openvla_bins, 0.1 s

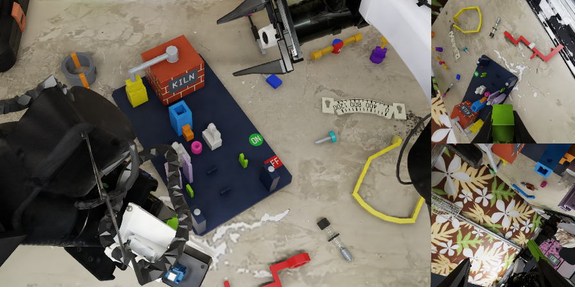R 27 -143 629, -94 29 17, 31 94 16, 77. L -59 84 469, 50 21 84, -42 91 3, 20. Camera 709, 2 -46 -89

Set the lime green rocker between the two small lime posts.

128 128 128 128 128 128 208 134 119 131 128 134 119 1
